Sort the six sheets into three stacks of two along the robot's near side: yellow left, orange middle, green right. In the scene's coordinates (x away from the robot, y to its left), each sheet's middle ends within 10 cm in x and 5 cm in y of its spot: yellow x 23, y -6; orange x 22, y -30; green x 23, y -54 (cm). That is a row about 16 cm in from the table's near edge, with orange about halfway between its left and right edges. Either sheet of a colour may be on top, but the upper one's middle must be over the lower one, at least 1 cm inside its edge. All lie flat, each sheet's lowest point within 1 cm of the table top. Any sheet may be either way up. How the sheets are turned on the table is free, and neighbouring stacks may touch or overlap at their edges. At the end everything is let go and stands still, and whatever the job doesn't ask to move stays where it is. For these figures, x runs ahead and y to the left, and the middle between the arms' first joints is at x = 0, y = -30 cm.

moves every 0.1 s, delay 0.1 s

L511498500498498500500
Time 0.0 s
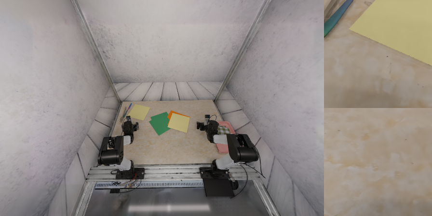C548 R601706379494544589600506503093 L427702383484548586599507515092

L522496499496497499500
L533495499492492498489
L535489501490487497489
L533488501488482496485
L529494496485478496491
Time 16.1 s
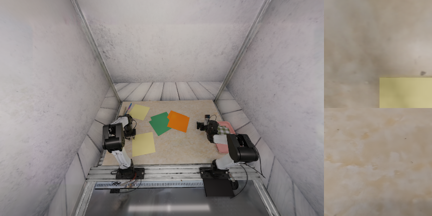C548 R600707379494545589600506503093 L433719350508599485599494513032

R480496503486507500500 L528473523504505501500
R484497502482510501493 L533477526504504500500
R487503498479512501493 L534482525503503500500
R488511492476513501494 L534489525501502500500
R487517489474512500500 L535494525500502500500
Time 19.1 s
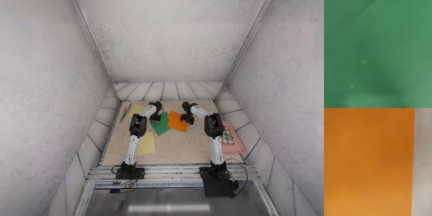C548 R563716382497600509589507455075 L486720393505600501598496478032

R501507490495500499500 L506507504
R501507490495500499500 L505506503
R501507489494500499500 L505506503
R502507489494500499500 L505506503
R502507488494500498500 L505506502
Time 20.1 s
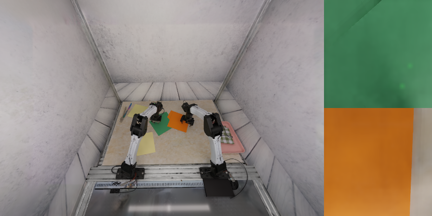C548 R564717380497600505589505455075 L487721394504600502598496480032

L501502500
L501502500
L501502500
hold
hold
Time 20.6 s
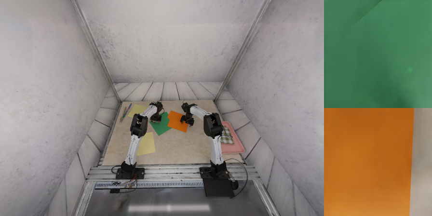C548 R563718379498600504589504455075 L487721394504600502598496480032

hold
hold
hold
hold
hold
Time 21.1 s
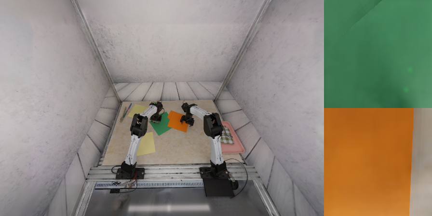C548 R563718379498600504589504455075 L487721394504600503598496480032

hold
hold
hold
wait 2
R500501501500500500460 L499502499
R500503501500500500460 L499504499
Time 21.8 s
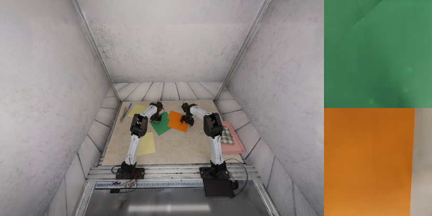C548 R563718379498600504589504455055 L488721394505600503598496480032

R500503501500500500460 L499504499
R500503501500500500465 L499503499
R500503501500500500475 L499503499
R500503501500500500492 L499503499
R500503501500500500492 L499503499
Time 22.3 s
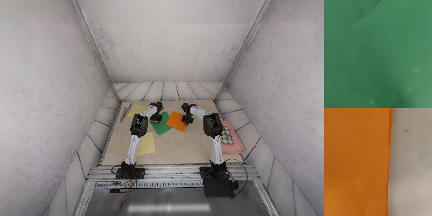C548 R563718379497600504589504455009 L488721394505600503598496480032

R500502500500500500492 L499503499
R500502500 L499503499
L499503499
L499503499
L499503499
L499503499
L499503499
L499503499
L499503499
L499503499
L499503499
L499503499
L499503499
L499503499
R503493495 L499503499
R505486492 L499503499
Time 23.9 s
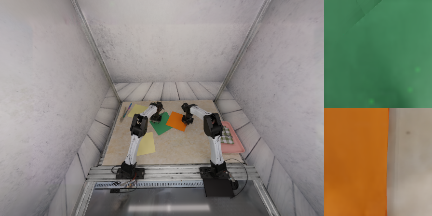C548 R563718379497600504589504455009 L488721394505600503598496480032

R510481481 L499503499
R513474471 L499503499
R515472463 L499503499
R514473465503499501493 L499503499
R511478467505499501493 L499503499
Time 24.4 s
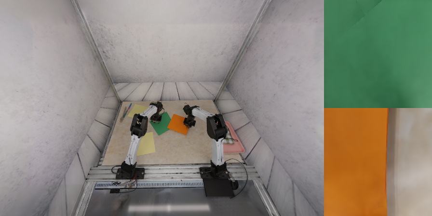C548 R567714366499600500589501455009 L488721394505600503598496480032

R508484468505499501493 L499503499
R503487468505496502493 L499503499
R498488468505492502493 L499503499
R491488470505485502493 L499503499
R485489472505479502493 L499503499
